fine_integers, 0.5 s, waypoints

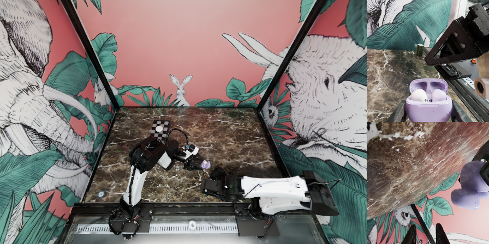R 173 -130 136, 80 -8 -60, 46 72 52, 21. L 210 -49 113, -38 -93 -1, -91 37 19, 49. Camera -121 62 880, 63 -1 -77, -1 -100 1
17259,-13006,13642,8737,20547,3283,2131,20951,-4897,11301,10339,-12606,7745,4894

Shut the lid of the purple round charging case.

17754,-12095,11784,9191,19340,5272,2090,20934,-4837,11288,10316,-12666,7650,728
